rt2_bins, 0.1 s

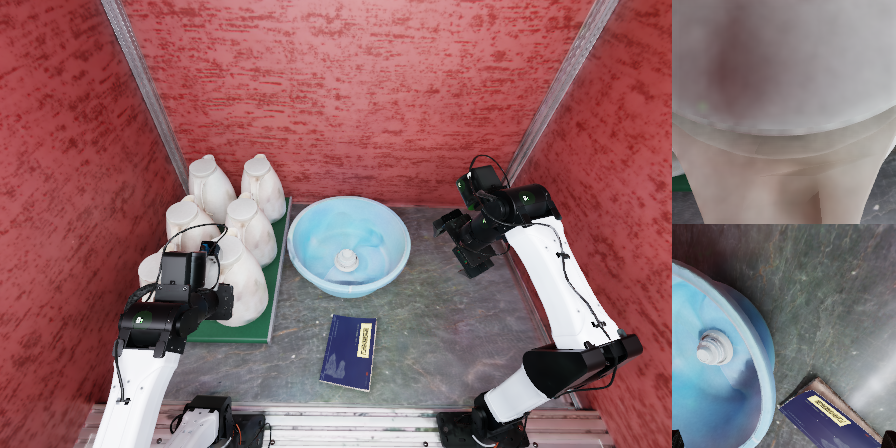R 304 -223 300, 32 8 -95, -83 -46 -31, 89. L 218 294 253, 62 -1 -78, -3 -100 -1, 24. Camera -125 66 867, 67 -3 -74, -2 -100 3

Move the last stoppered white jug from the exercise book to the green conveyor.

0 128 128 128 128 128 128 1 130 129 121 128 125 128 255
